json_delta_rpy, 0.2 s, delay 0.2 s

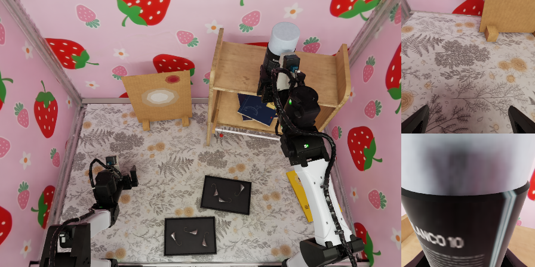R 503 -208 518, 100 9 -3, 9 -100 4, 69. L 381 311 73, 85 0 -52, 3 -100 5, 95. Camera 0 0 1085, 47 0 -88, -1 -100 0

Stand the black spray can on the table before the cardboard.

{"right": {"position": {"x": -17.1, "y": 16.7, "z": -1.2}, "rotation": {"roll": 0.1, "pitch": -0.5, "yaw": 2.9}, "grip": 0.56}}
